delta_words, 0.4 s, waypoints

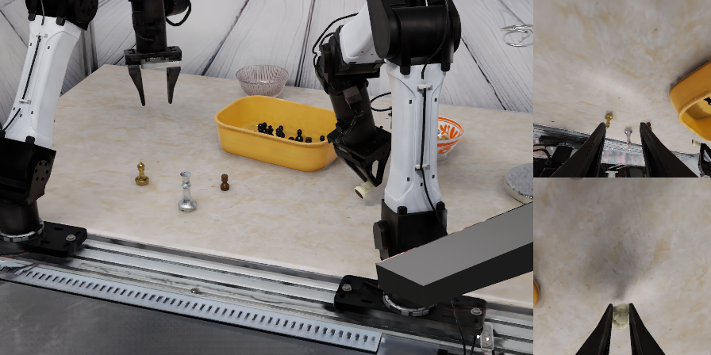R 177 677 1272, 28 94 18, 59 -2 -81, 23. L -206 621 1479, 4 98 -18, 98 0 21, 43. Camera 731, 0 47 88, 100 0 0

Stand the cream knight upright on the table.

R right 15 up 26 away 6 tipaway 21 ccw 1 tipright 22 close 23 L right 0 tipaway 0 open 1
